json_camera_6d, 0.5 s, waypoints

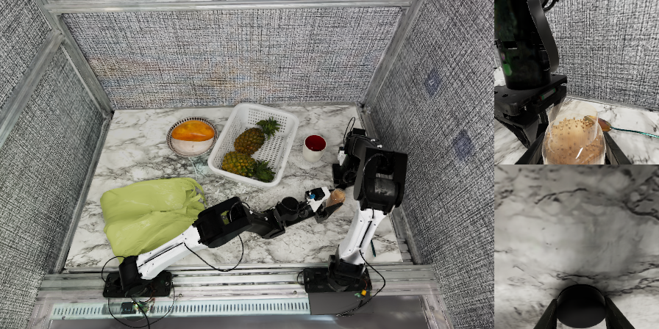R 353 74 1079, 1 55 83, 100 5 -5, 42. L 300 115 985, 93 -36 9, 35 78 -52, 50. Camera 961, -1 -55 -84
{"right": {"position": [0.353, 0.074, 1.079], "rotation": [0.066, -0.833, 0.549, 0.998, 0.047, -0.048], "gripper": 0.042}, "left": {"position": [0.300, 0.115, 0.985], "rotation": [-0.117, -0.510, -0.852, 0.350, 0.782, -0.516], "gripper": 0.050}}

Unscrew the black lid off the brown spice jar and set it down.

{"right": {"position": [0.353, 0.074, 1.078], "rotation": [0.065, -0.833, 0.549, 0.998, 0.046, -0.049], "gripper": 0.060}, "left": {"position": [0.300, 0.115, 0.985], "rotation": [-0.122, -0.510, -0.851, 0.350, 0.781, -0.518], "gripper": 0.072}}
